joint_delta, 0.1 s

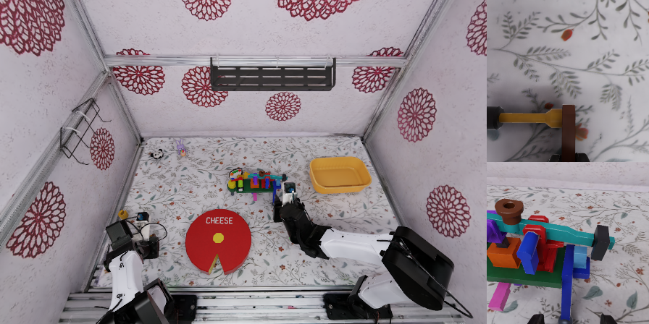R joints 48 85 34 23 38 20, 326 -87 130, 92 12 -36, 12 -99 -1, 36. L joints 34 54 21 -31 16 27, 194 384 33, 50 1 -87, 6 -100 2, 8. Camera -129 61 885, 64 -1 -77, -1 -100 0

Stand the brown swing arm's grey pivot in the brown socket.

R432376587274330311501 L427439518472491505492
